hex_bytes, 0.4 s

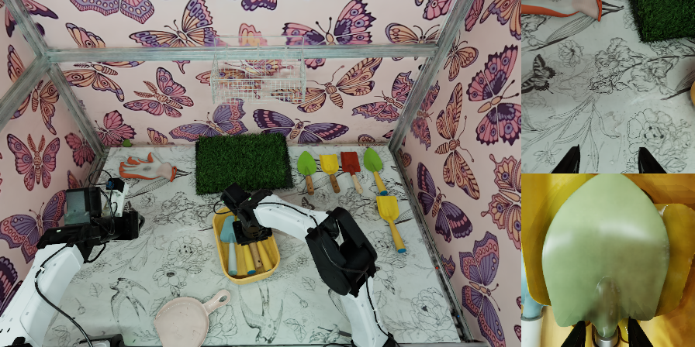R -29 853 438, -5 98 20, 96 0 27, 32. L -342 724 421, 16 76 63, 99 -13 -9, 46. Camera 888, 0 78 63, 100 0 0

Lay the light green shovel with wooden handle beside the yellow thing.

7F97FF7FC8067EF804FFF8008008008008008007F2
